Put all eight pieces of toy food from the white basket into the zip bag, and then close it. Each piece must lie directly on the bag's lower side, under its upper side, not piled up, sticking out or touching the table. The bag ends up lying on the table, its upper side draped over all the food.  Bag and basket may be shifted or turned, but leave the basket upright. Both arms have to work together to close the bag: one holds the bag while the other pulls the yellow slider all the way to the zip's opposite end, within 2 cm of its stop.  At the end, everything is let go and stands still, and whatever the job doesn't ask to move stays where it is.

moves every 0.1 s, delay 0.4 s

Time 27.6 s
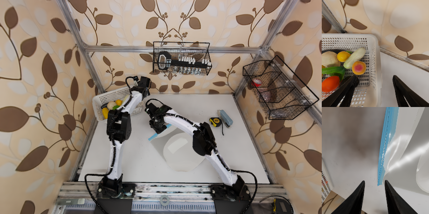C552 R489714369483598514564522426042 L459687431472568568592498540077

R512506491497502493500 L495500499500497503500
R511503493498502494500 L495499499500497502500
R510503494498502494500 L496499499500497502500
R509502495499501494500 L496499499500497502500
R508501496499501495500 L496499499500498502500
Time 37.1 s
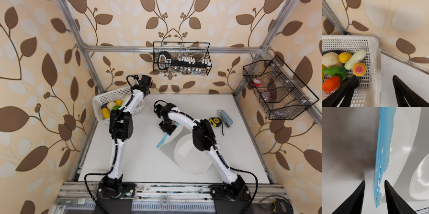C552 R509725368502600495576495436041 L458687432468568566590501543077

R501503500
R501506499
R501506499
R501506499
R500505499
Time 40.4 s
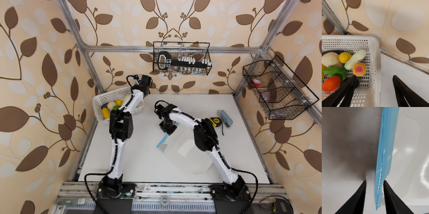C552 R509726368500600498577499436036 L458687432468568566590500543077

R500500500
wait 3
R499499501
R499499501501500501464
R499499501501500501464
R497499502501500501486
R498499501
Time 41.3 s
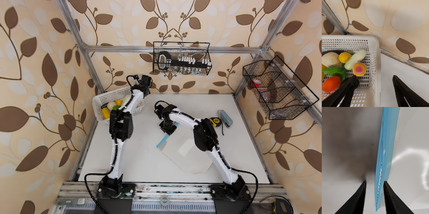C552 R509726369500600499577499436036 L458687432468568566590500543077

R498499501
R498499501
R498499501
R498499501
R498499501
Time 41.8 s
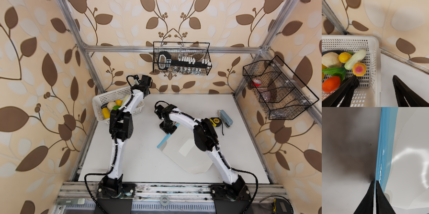C552 R510726368501600498576498435003 L458687432468568566590500543077

R498499501
R498499501
R498499501
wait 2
R501501498
R501501498
R501501498
R501501498
R501501498
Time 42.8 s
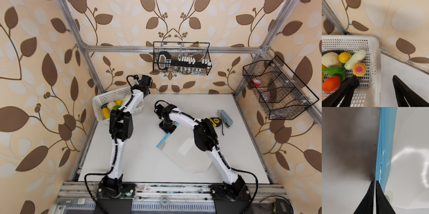C552 R509726369500600500576500435003 L458687432468568566590500543077

R501501498
R501501498
R501501498
R501501498
R501501498
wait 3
R500497499501499501497 L501511505503499502494
R500494499502499503497 L501523509505499503494
R499490499503499504497 L501534510505499503493
R498486499504498505497 L500541509504499504500
R495481499505497507497 L498534507504498504500
R492475499506496508497 L497527505504498503500
R489468499508494510497 L497516503503499503500
R485461501509493512497 L497510502503499503500
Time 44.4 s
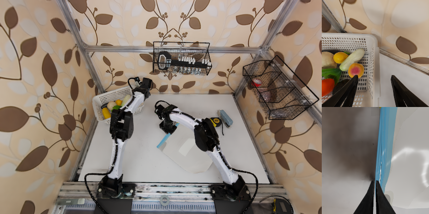C552 R509726368499600500577501436003 L459695434468565569590499543067

R483453502510491515497 L497507501502499503465
R481449503511491516497 L496507499500499503465
R483449502511490516497 L496507498499499503460
R484451500511490516497 L496507498499499503466
R485451499510489516497 L497507498499499503478
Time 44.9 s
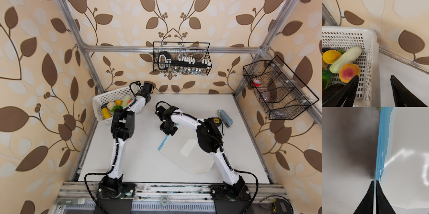C552 R508722365494600502581506442003 L459701436468563571590498543050

R486450500510490517497 L497508498499499503483
R488447500511490518497 L497505496499500503483
R491445499511490518497 L498503493499500503483
R495443500511492518497 L499502487498502502490
R497442501510493519497 L501501479497505501490
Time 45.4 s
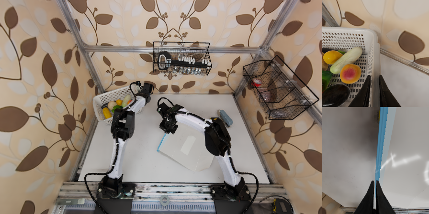C552 R505710363481598507586520453003 L459700436467562571590498543017

R502443501510494519497 L501502468496507500490
R507444502510496519497 L502502460496509499490
R510445503510498518497 L504502454495511499490
R511445502510498518497 L506502452496513499490
R506455504509499515497 L506502464496511498490
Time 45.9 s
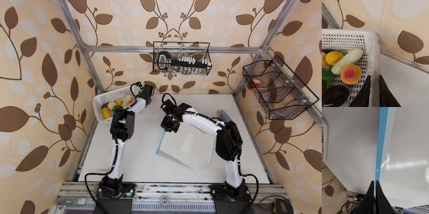C552 R505697359466593511586535464003 L459700433467559574591500541017

R506458503509499514497 L506502466496511498490
R506461503508499514497 L506502469496511498490
R508462502508499513497 L506502466496511498490
R505464504508500512497 L505502474496508498490
R504466504508500512497 L506502478496507497490
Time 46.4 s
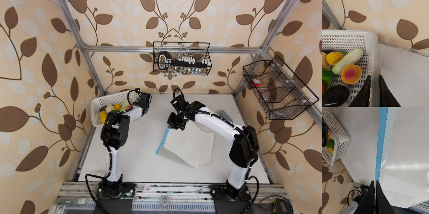C552 R510685358455588515582547467003 L459700418474559576595502531017

R503469503508499511497 L505502479496507497490
R504470503508500510497 L505502478496507497490
R504469504508500510497 L505502479496506497490
R503470504508500510497 L505502481496505497490
R503471505508500510497 L504502482496505497490
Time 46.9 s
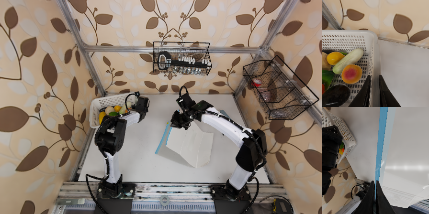C552 R513681356450585515579552467003 L459700410480559578597502523017

R503472505508500510497 L505502482496505497490
R502472505508500510497 L504502482496505497490
R501473505508500509497 L504502484496504497490
R500474505508500508497 L504502487496504497490
R499475506508500508497 L504502490496503497490
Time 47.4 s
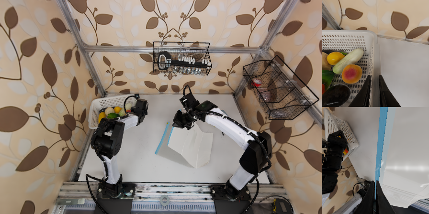C552 R515678356448584516577555468003 L459700405483559579598503519017

R499476506507500508497 L504502490496503497490
R499477506507500508497 L504502490496503497490
R499477506507500508497 L504502490496503497490
R498479505507500507497 L504502492497502497490
R498486504505499505497 L503502494497501498490
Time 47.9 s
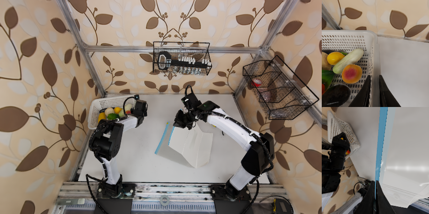C552 R516677355447583517577556468003 L459700404484559579598503518017

R497495503503499502497 L502502496498500498490
R499501502 L502503497
R500503501 L502503498
R500504500 L502503499
R500503500 L502503499
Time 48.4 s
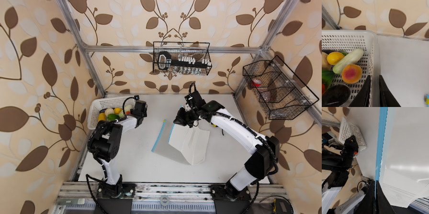C552 R516670357441577522572563472003 L459700402486561578599503516017

R500503500 L502503499
R500502501 L501503499
R500502501 L501502499
R500502501 L501502499
R500502501 L501502500
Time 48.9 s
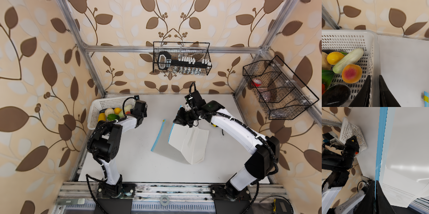C552 R516670357441577522572563473003 L459700402486561578599502516017

R500502501
R500502501
R500502501
hold
hold
